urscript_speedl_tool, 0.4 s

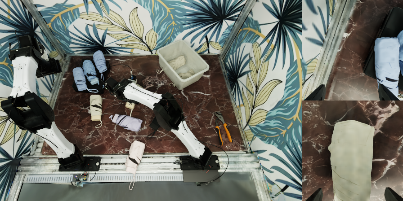R -102 829 468, 15 88 44, 96 -2 -29, 82. L -511 680 532, -15 91 39, 94 0 35, 71. Camera 881, 1 88 47, 100 -1 0

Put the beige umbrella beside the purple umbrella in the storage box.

speedl(in_tool([-0.005, 0.004, 0.052, 0.00, 0.00, 0.00]), a=5) # right
rq_move(34) # right
speedl(in_tool([0.000, 0.000, 0.000, 0.00, 0.00, 0.00]), a=5) # left
rq_move(60) # left
